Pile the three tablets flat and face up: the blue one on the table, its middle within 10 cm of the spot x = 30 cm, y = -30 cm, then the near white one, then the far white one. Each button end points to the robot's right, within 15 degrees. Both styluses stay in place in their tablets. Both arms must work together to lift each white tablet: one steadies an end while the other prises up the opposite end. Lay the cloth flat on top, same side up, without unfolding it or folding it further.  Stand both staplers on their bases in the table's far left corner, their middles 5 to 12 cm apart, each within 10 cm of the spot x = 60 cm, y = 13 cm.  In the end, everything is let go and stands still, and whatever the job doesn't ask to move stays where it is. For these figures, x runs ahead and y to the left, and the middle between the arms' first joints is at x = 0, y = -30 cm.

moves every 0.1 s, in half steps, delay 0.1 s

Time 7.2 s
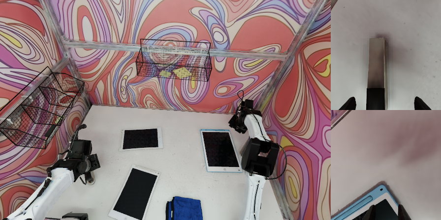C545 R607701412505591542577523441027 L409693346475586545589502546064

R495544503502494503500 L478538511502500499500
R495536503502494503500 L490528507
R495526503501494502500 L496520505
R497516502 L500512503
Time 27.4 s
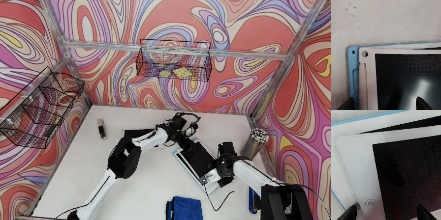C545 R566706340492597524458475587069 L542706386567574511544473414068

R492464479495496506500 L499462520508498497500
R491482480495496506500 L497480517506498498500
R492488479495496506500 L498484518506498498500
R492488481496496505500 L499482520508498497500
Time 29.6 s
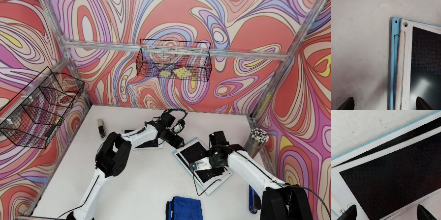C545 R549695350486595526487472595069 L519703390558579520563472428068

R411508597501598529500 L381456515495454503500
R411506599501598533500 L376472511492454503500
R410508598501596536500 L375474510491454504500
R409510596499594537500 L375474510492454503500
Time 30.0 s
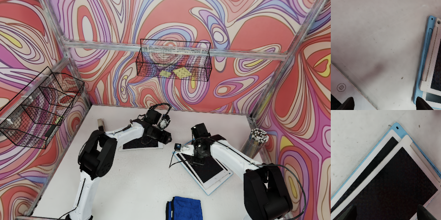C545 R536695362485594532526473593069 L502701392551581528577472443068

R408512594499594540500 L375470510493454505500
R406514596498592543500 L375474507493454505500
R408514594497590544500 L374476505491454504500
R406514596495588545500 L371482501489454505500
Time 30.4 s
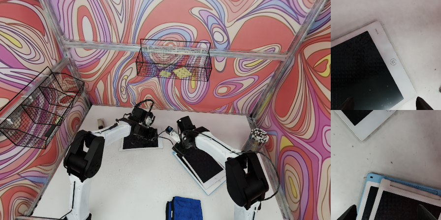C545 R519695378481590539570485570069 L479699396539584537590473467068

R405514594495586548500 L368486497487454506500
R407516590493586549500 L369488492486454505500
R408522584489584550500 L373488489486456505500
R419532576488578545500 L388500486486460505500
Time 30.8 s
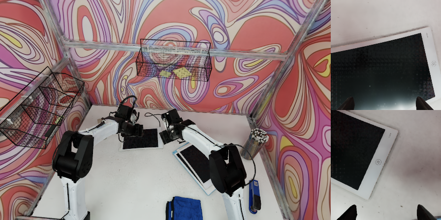C545 R503693393475585546592506538069 L458698399528587541596473490068

R428542568487570541500 L405510484489466505500
R459564539488552525500 L436528479491476504500
R481578521492534513500 L458536478492484503500
R497576507495520503500 L478534486496490501500
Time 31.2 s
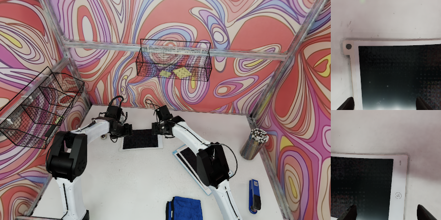C545 R494696401473583549596523515069 L447702398521589540597475504068

R499570508500514500500 L490534492500494500500
R500568510502510499500 L495534493
R497566510502508499500 L496540491
R497558510502506499500 L496534491496496501500
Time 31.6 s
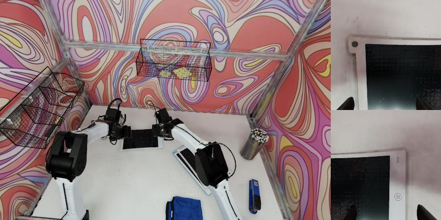C545 R494701401473583548596525509069 L445706398520588542597475506068

R499552508 L496526488494496502500
R499546506 L495520486494496502500
R499544506 L495518486494496502500
R499544506 L497518485494498502500
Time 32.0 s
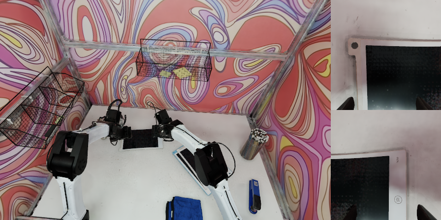C545 R494702401473583549596526509069 L445707399520588543597475506068

R499542506 L497518485493498500500
R500540503 L497518485493498500500
R502528499 L498512490
R498510501 L499510491
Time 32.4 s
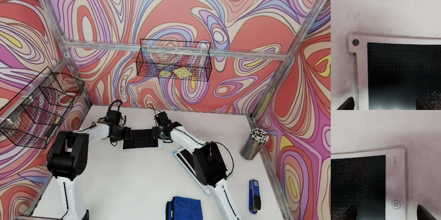C545 R494708401475584549597525507069 L445708397520589541597475508068

R498494504 L498506494
R498492504 L499504496
R500492503 L499502496
R500494500
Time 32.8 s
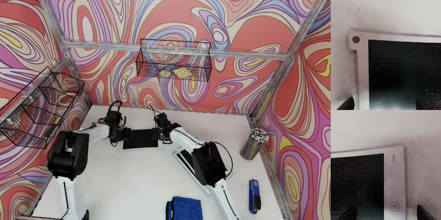C545 R494708402475583549597524507069 L445709397519589541597475508068

R500494500
R500494500
R500494500
R500494500
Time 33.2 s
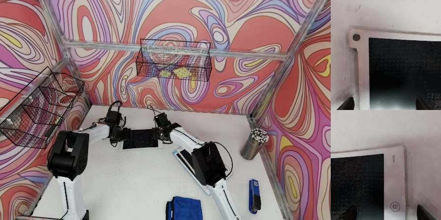C545 R494708402476583550597524507069 L445709396519590540597475508068

R500494500
R500494500
R500504500 L501508504
R500514500499498498500 L499516508
R502526499 L499526506
R504540495496498498500 L500530503500500500500
R505550489493498497500 L500530500
R508560484489498495500 L500538493496500501500
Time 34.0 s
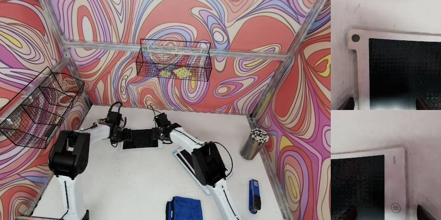C545 R494709402475583550597525507069 L445711398519589541597475508067

R508558484489498495500 L512540489491500501500
R507550485489498495500 L524542486488500501500
R508550484489498495500 L538540485488500501500
R507550483489498495500 L548540485487500502500
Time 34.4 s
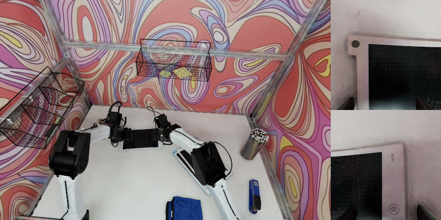C545 R494711402476583550597524507069 L445711399518588543597476509067

R488546479489494498500 L563536485488504496500
R467542474490490502500 L573532483489508491500
R439532465490484510500 L571522479490512485500
R411522457490478517500 L574510477491518477500
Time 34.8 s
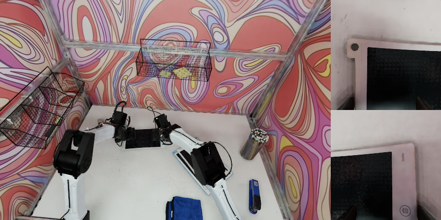C545 R494711402476583550597523507069 L449711400515588544597478510067

R403514456492474520500 L577492480495524472500
R397506455493472525500 L577474485498526470500
R395488459497472527500 L579450494505526469500
R394470464500472527500 L583426503510526469500
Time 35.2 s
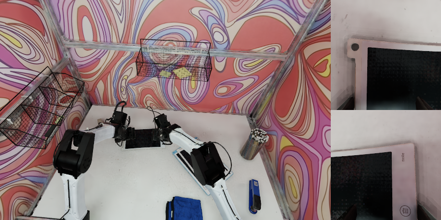C545 R494711402477583550597523506069 L449711400516588544597478510067

R390440472506472530500 L582410501508526470500
R387410479510472532500 L582396501511526470500
R404398475510478532500 L602378499514532468500
R419388472510482532500 L625364497519538467500
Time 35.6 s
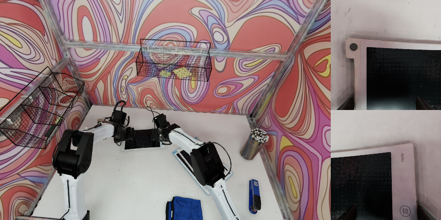C545 R493710401477584550597523507069 L448710398515590540597478511067

R432378462509486533500 L640362497520542466500
R443366457507490534500 L652366493521546463500
R451362459508494536500 L662380486521550463500
R454364459509496537500 L670390481520554462500
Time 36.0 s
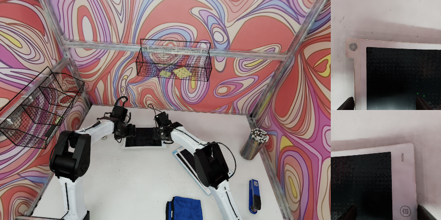C545 R498702398479584550597523502069 L452700398517590541598479505067

R462376456510500539500 L680404474518558460500
R467386457512502541500 L688410468517560458500
R477398457512508541500 L700418464517564458500
R484404463514512541500 L706422463517566458500
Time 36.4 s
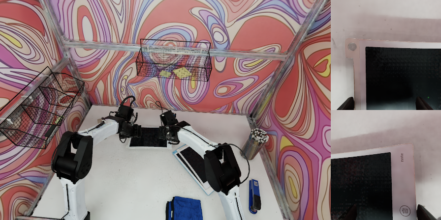C545 R507695390484586549597524490069 L463699395522590538597479493067

R495410465516518543500 L715424458517570458500
R500414466518520543500 L722430451516574457500
R510420466518524543500 L729436444513578456500
R514424468518528543500 L735442435511580456500
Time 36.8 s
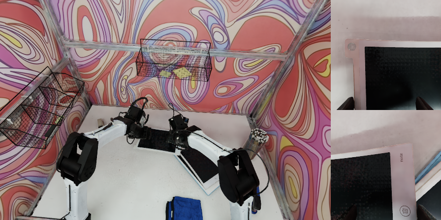C545 R522693380493587549593524471069 L479697392530588537594479474067

R519426472519532545500 L737442426509580457500
R523428474519534545500 L737440416506580457500
R524432478521532544500 L735440406503582456500
R523434481523532543500 L732444395499582457500
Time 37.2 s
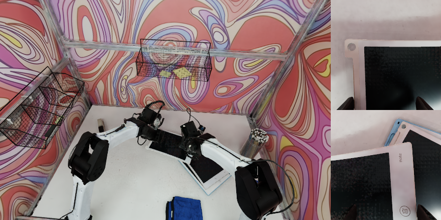C545 R538691368502588548583525450069 L498697389539586533586479453067

R520438486523530543500 L723446387494582457500
R516442491524530542500 L718448378493580459500
R512446499526526540500 L707450374491578460500
R507450507528524539500 L699454370490576461500
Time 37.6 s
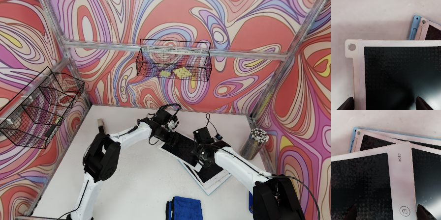C545 R552690357509589545569527433069 L517697386547584526574479436067

R500458514529520538500 L685460370486572463500
R498464521530518535500 L673466371485568464500
R491474526530514533500 L658474374485562464500
R489482532530512533500 L647480382486558466500
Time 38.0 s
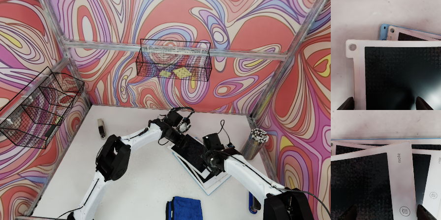C545 R561693350513590541558527423069 L530699383553583520563478426067

R484490536531510530500 L637486389489554466500
R483494542531508530500 L631486398491552467500
R477498548531506527500 L619488404491548467500
R476502553530504525500 L610486410491544467500
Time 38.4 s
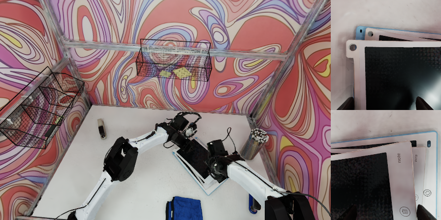C545 R565699345514592537551525418069 L537705380555582516557477421067

R473506548527500520500 L590492422492536471500
R474512543522500517500 L573498434491530477500
R482518523511500512500 L555498454496522481500
R492522503503500508500 L539504472498516487500
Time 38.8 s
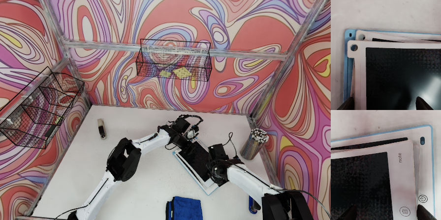C545 R566706343513593536548525416069 L540708381557581515554477419067

R502510486501498504500 L522498497499512488500
R512504472497498502500 L504492519501508492500
R515494465 L502484523501506492500
R516484464494498499500 L501478519501506494500
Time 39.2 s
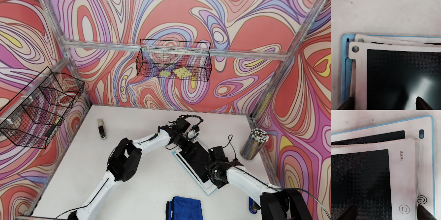C545 R566707342511593536548527416069 L541708382559579514552476418067

R513466466493498497500 L500456514501506494500
R511452468490498497500 L507432510501506494500
R510458476493498497500 L511440502501508494500
R508470484 L510460498501508494500
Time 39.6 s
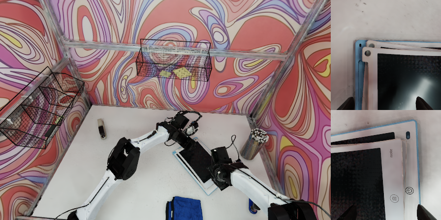C545 R567701339511593536548526416069 L540701385560578516553476418067

R508488484494498499500 L504490492499508498500
R508496484493498497500 L503502490499506498500
R506496488 L505498494499506496500
R504494492 L507496495499506496500
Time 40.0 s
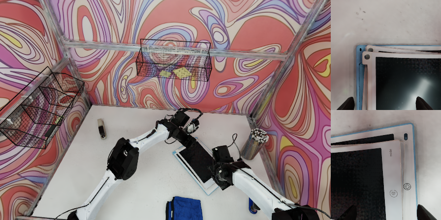C545 R567700338512593534549524416069 L540700384559579514552476418067

R504494495 L509492499501506494500
R503492498 L507492500502504496500
R501494502 L507492503
R500496503 L505494504
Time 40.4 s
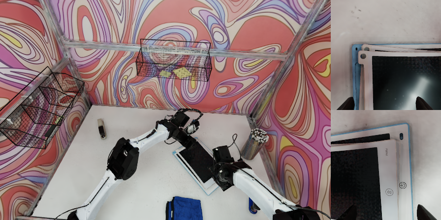C545 R568700337512594533549523416069 L540700383560579513550475417067

L505494504
L503494505
L503494505
L502496503
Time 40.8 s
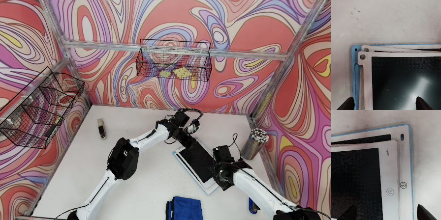C545 R568699337512594533549524416069 L541700384561578513550475417067

hold
hold
hold
hold
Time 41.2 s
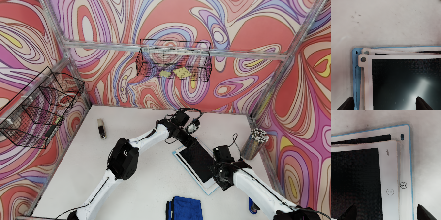C545 R568699337512593533549524416069 L541699384562578513549475417067

hold
L499504498
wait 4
R504474499 L484482494500496503500
R506446498 L469460490500492503500
R541442478491482494500 L426452479500480507500
R575452454481466487500 L394426474505470507500
R603482427470450482500 L376402480511462505500
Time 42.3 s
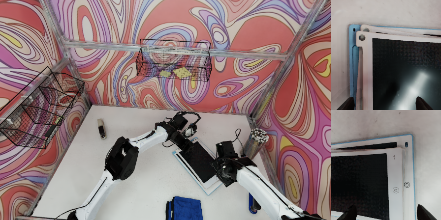C545 R574690338513593535552524418069 L530705377553584510556474421067

R603500417465436481500 L379396492518458502500
R597508419468426486495 L378414493518456502500
R595508423470420489495 L372440485513454505500
R589508428475416493500 L369452480510454508500
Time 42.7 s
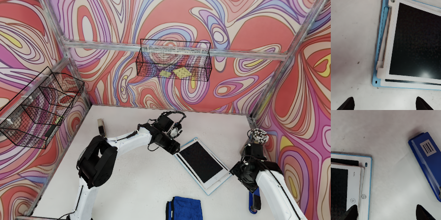C545 R594690326515596523570507429065 L510696372546586523571480432067

R585506433478414496500 L367452481511454509500
R561518452484424499500 L366450480511454509500
R538532471490436502500 L366450477511456509500
R508544487495452503500 L362454475510456510500
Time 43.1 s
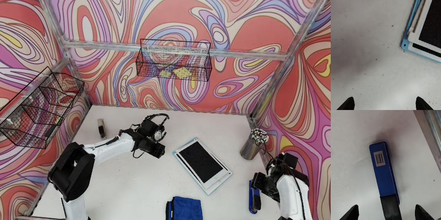C545 R609691316512598517587498451065 L489692366536588532584485448067

R493550497498468504500 L359460470509456513500
R486542498499480506500 L355468465506456515500
R487530499499488506500 L352472457504456517500
R488520501501494504500 L351476456502456516495
